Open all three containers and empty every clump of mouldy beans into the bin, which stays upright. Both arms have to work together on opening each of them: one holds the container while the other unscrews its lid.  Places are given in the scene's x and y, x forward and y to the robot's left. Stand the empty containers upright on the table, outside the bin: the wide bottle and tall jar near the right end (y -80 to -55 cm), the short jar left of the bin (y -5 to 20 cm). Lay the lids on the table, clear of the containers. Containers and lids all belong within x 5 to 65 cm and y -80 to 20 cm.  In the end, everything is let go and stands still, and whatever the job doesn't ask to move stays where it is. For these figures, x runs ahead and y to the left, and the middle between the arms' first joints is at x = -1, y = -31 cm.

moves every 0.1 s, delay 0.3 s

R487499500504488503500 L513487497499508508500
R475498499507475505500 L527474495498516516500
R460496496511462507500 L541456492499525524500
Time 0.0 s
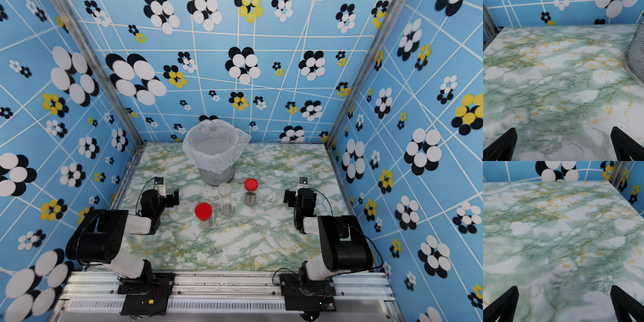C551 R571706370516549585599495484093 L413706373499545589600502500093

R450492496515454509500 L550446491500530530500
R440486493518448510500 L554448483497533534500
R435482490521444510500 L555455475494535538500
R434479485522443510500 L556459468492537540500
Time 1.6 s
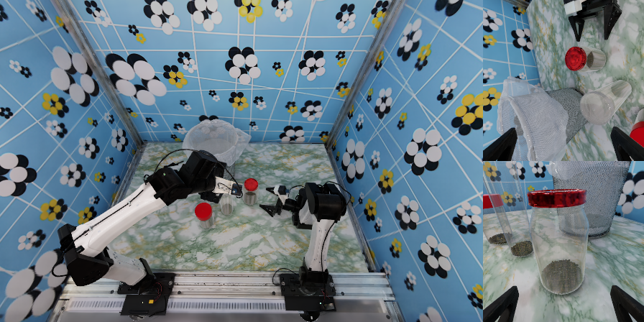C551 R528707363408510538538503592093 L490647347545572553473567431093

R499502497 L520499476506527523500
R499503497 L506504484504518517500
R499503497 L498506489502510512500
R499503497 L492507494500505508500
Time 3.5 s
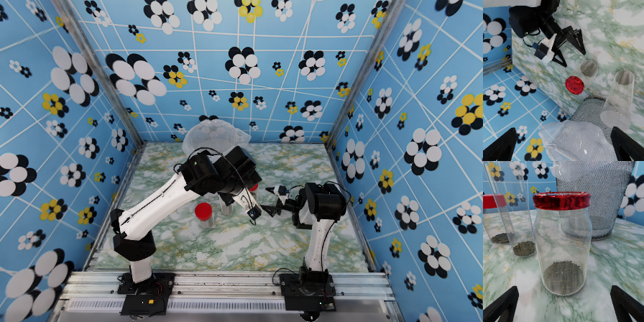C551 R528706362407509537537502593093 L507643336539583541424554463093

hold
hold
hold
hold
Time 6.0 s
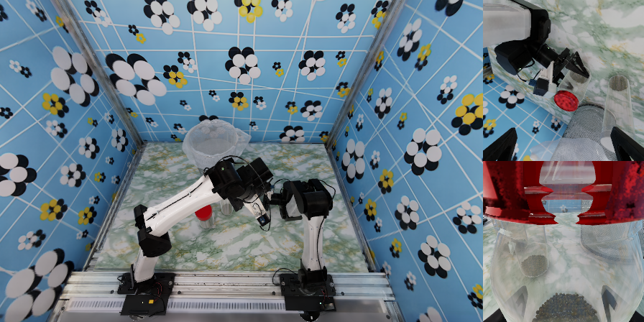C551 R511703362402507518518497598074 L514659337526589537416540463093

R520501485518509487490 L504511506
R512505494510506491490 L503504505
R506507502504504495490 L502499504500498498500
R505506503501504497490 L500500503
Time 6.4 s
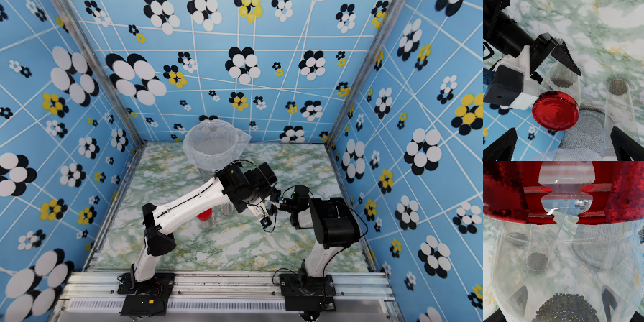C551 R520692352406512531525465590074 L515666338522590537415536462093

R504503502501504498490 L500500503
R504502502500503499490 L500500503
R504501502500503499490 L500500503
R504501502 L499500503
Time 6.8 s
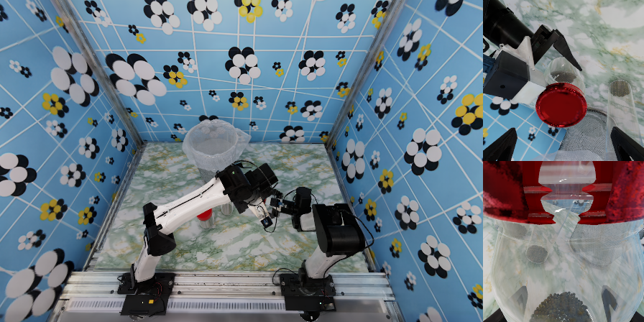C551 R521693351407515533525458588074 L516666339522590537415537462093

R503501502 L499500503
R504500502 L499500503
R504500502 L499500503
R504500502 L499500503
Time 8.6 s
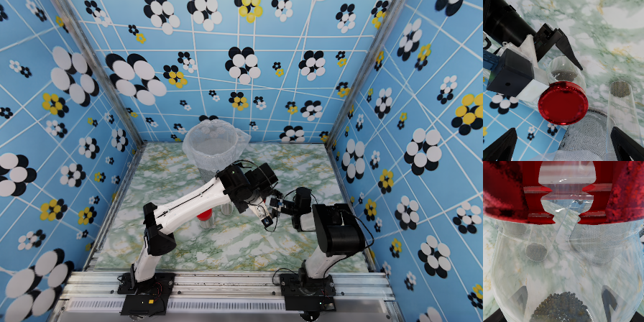C551 R521694351408516535525459587074 L516666339523590537416537461093

R502498501
R501499500 L504510503501502501500
R500500500500500500490 L507521507501504502500
L509528509501505502500
L510528511502505502500
L510521510502505501500
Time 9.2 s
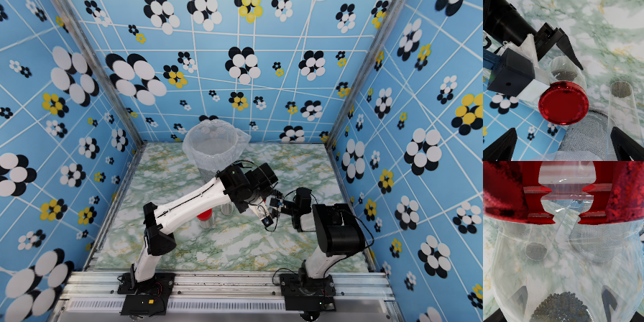C551 R521694351408517535526459587074 L517667340523590537416537461093

L509515507502504500500
L506508504501503500460
L504504502501503500460
L502502501501503501470
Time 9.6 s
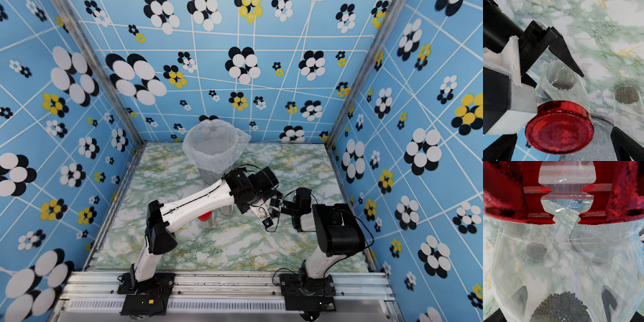C551 R521694351408517535526459587074 L518675342522590537414536463093

L501503500500502501482
L501503500500502501482
L501503500500502501482
L501502500496486494490
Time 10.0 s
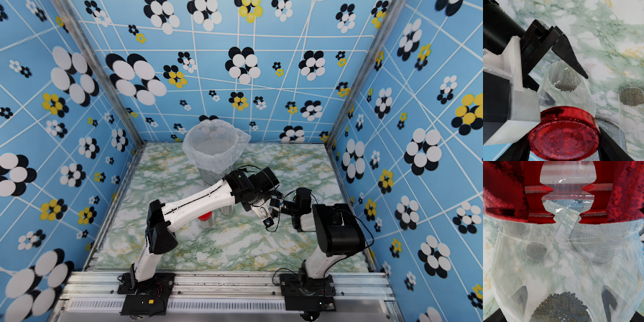C551 R521694351408517535526459587074 L519676343523590538415537464062

L501502500491471488490
L501501500486452480490
L501501500483440474490
L500500499481432471490
L500499499480429469490
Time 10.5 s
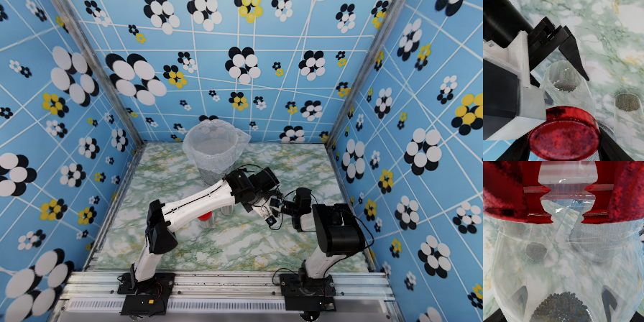C551 R521694351408517535526459587074 L519676343523590538423540450062

L500497498480430470490
L499494497481432471490
L499491496485447477490
L498488495489461483490
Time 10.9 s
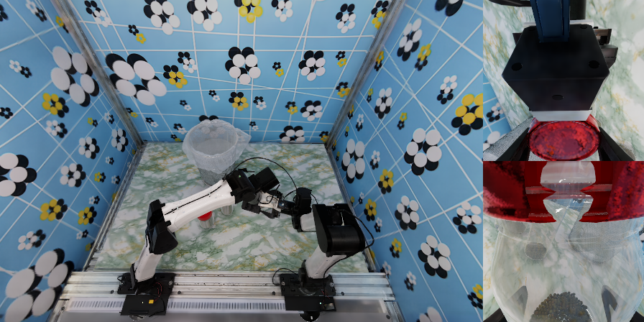C551 R521694352408517535526459587074 L519676343522590537480542411062

L495483493493477490490
L493478491497487494490
L488475492499493497490
L484474492500497499490
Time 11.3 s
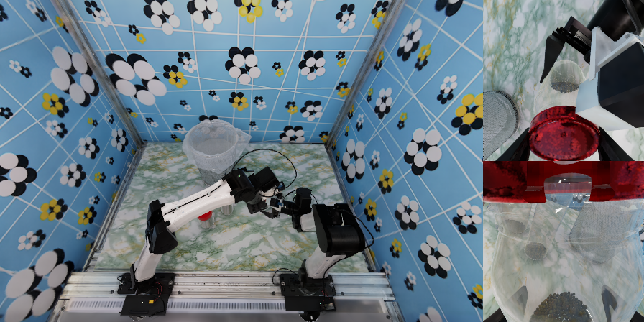C551 R521694352408517535526459587074 L519675343523590536534527410062

L486475494
L489475495502500498490
L493476495503500497490
L495476496503500496490
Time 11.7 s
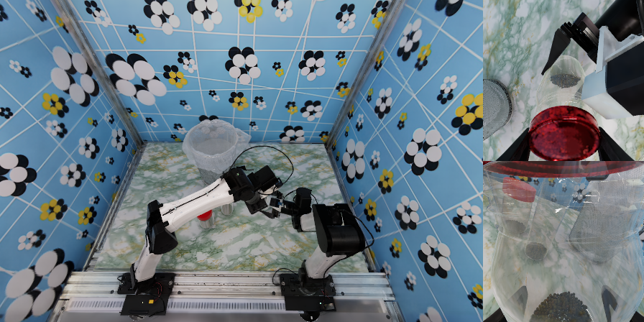C551 R521694351408517535526459588074 L517673342521592534542523412062

L495477496503500496490
L495479497503500497490
L495480497503500497490
L495480497503500497490
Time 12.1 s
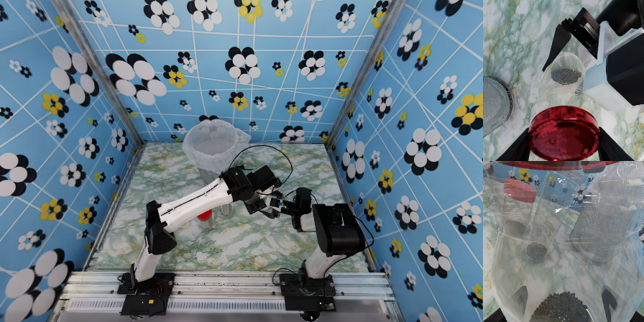C551 R521694351408517535526459588074 L516672341521592534542523412062

L495480497503500497490
L495480497503501497490
L495480497503501497490
L495480497503501497490
L496481497503501498490
L496482497503501498490
L496484497502501498490
L496486498
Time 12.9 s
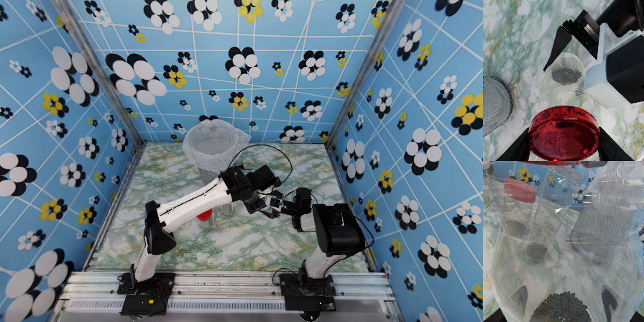C551 R521694351408517535526459588074 L515671341521591534543523413062

L496487498
L497487498
L497487497
L497487497
L497487497
L497487497
L497487498
L497487498
L497487497
L482487487500506502490
L466488477498512506490
R504492516503504498490 L458499465495520510490
R509484532506509496490 L460509459493525511490
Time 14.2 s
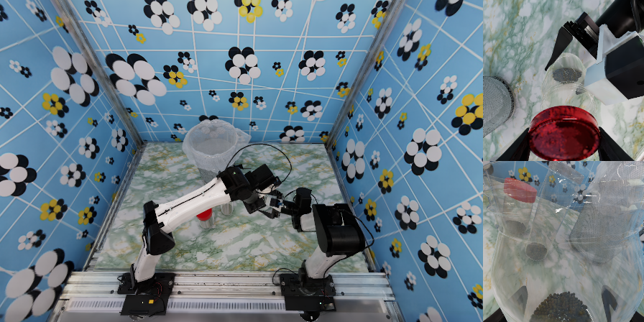C551 R521694351408517535526459587074 L515670341522591535543523413062

R512468550509515493490 L468528455490529513490
R514459558511521490490 L475543453489531515490
R513450562512525488490 L483553452488533514490
R512449562512528487490 L489556451488534512490
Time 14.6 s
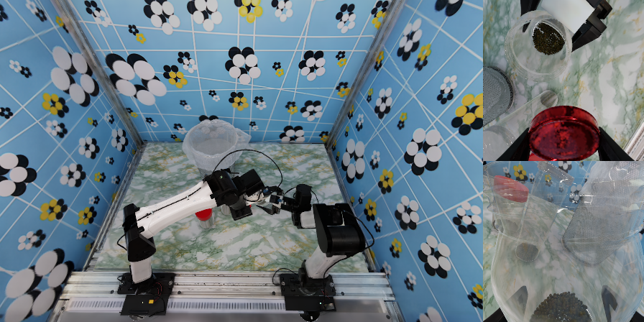C551 R522690357409516539528453584074 L502672332516595528527522406062

R508448561513528487490 L493555454488532508490
R508448559514528487490 L496554458489530505490
R506445558517525487490 L499551465491526503490
R504442558519523487490 L501549470492523502490
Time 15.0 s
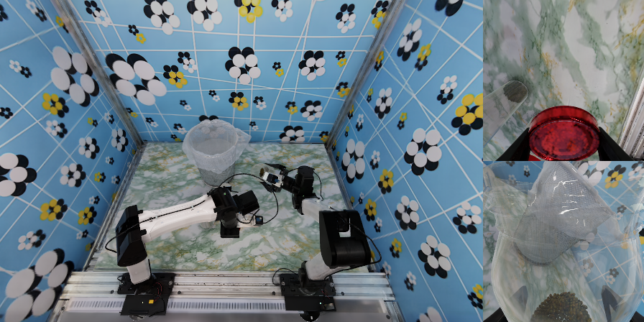C551 R525670377422515561538435565074 L493691318502599511496511401062

R496444559520519487490 L505543480494517500490
R490450559520515486490 L506541487495511499490
R479458556522511485490 L506533492496507499490
R471461553524508484490 L505526493497505499490
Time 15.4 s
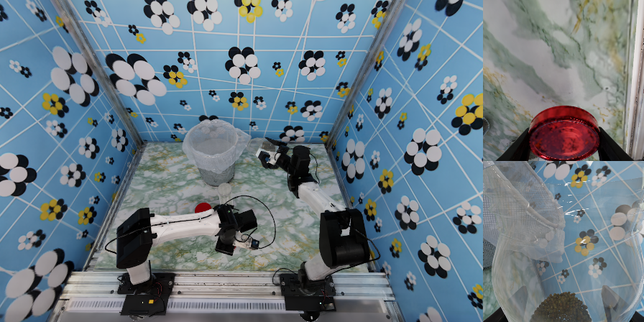C551 R524647395437506578541418539074 L489707308497600503474502404062

R462468548528505482490 L504518493497504499490
R455471544531502481490 L502513493497504500490
R453474535534500480490 L500510492497504502490
R452473528538498479490 L498509492496504502490
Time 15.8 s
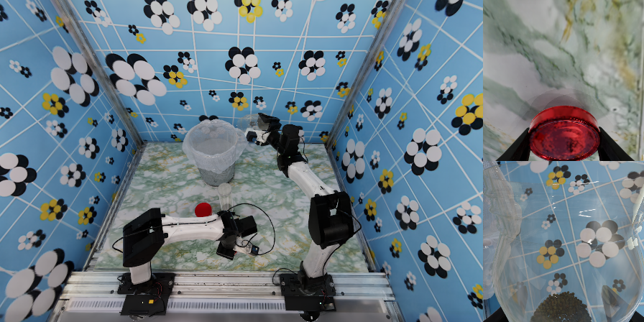C551 R516630412443493582531406514074 L491716308499600502469502405062

R456473514543495478490 L497508491496503503490
R459472503547492478490 L497507491496503503490
R465474489550491479490 L496507491496503503490
R468475480552489481490 L496507491496503503490
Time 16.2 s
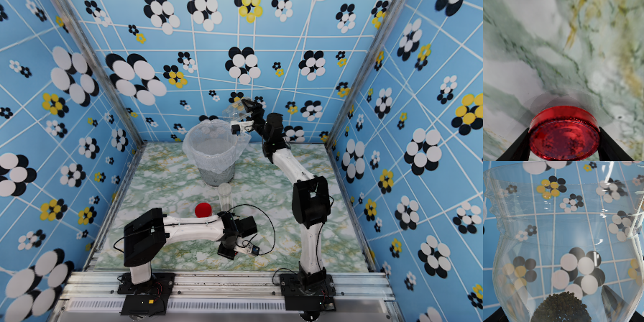C551 R501622425437479575512402482074 L492717308500600503469503405062

R473477470553489484490 L496507491496503503490
R478478463553489486490 L496507491496503503490
R485486461548491488490 L496507491496503503490
R490493462543492490490 L496507492497503503490
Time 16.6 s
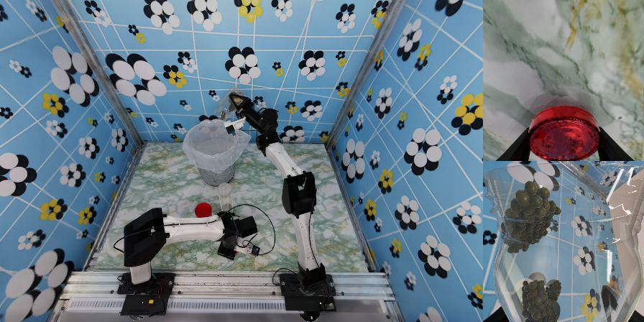C551 R491613424424461553498421439074 L492717308500600503469503405062

R494501475529495493490 L497505493498502502490
R496507488516498496490 L497502496
R497513500505500497490 L498501497
R498513506 L498500498
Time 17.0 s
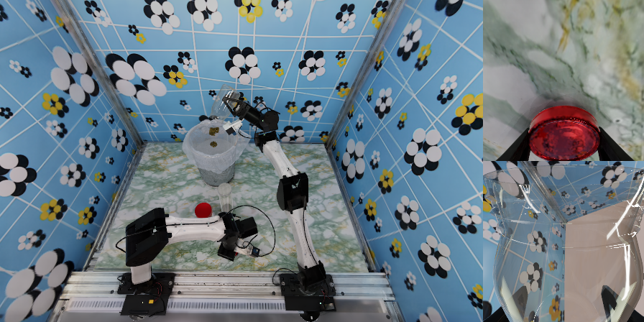C551 R486605412415451522500459409074 L492719307499600501467500405062

R498514509 L499500498
R498513510497501500490
R499513511497501500490
R499513511496501500490
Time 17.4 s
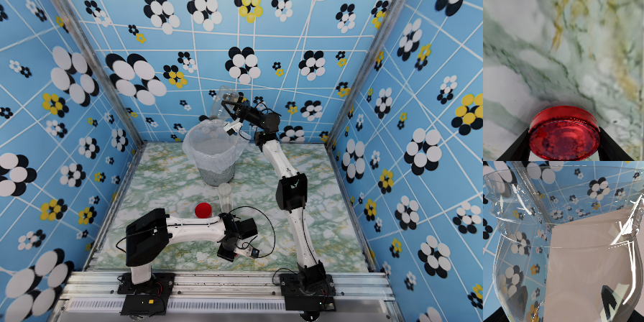C551 R485604408413452514501470404074 L491719306499600500467500406062

R499513511496501500490
R499513511496501500490
R499513511496501500490
R499513512496502501490
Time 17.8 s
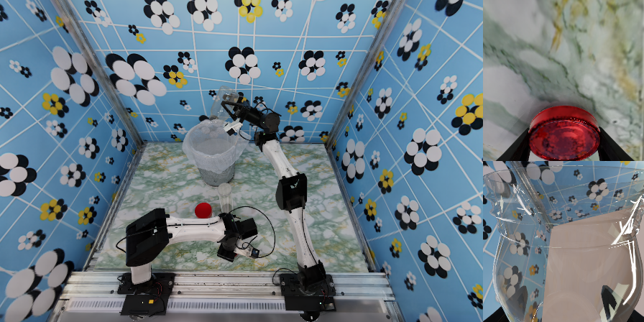C551 R485604408413452513501471404074 L491719306499600500467500406062

R499512512496502501490
R499513512495502501490
R499513513495502500490
R499513513495502500490
R499512513495502500490
R499512512495502501490
